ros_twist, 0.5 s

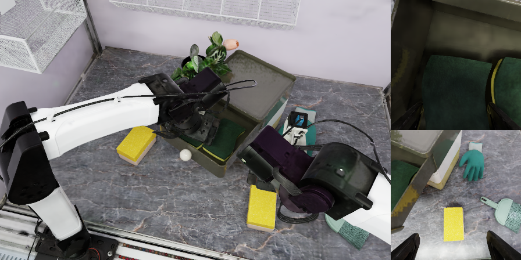R 195 -140 245, 63 -2 -77, -2 -100 1, 80. L 311 63 171, 46 -9 -89, -21 -98 -2, 73. Camera -114 -21 765, 57 12 -81, 21 -98 1

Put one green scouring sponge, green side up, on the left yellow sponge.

right_twist: {linear: {x: 0.000, y: 0.000, z: 0.000}, angular: {x: 0.00, y: 0.00, z: 0.00}}
right_gripper: {position: 0.080}
left_twist: {linear: {x: 0.000, y: 0.001, z: -0.002}, angular: {x: 0.01, y: 0.00, z: -0.01}}
left_gripper: {position: 0.049}
